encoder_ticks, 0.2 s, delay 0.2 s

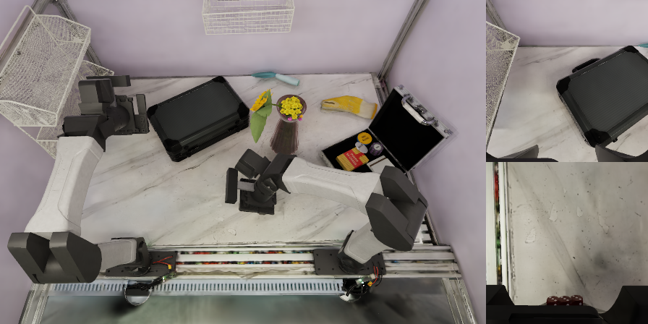R joints 56 90 60 -45 -11 -31, 155 -60 65, -1 31 -95, 100 -3 -2, 44. L joints 0 73 72 -41 -1 0, 339 308 230, 74 2 -67, 2 -100 -1, 74. Camera -144 -16 887, 48 2 -88, -1 -100 -2
2682,3070,2727,1538,1927,1693,44,2052,2877,2866,1580,2039,2046,74

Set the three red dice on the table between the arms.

2735,3185,2860,1547,1942,1742,38,2052,2877,2866,1580,2039,2046,74
